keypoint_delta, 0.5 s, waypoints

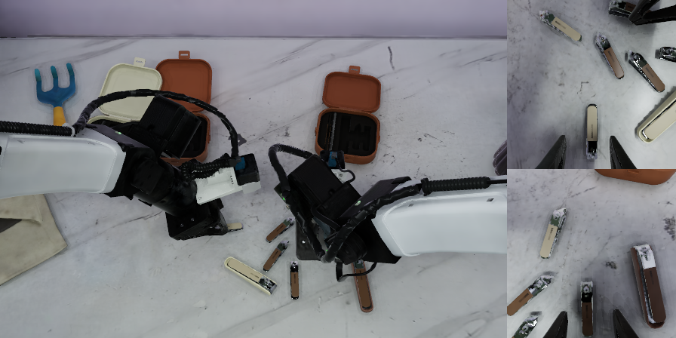R 104 698 393, -1 87 50, 100 1 1, 41. L -58 689 418, 50 85 14, 23 2 -97, 39. Camera 724, -1 80 59, 100 1 0

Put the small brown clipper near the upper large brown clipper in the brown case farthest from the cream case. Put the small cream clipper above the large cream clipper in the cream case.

R496507505506503498497502498 L507514502497502491494505500
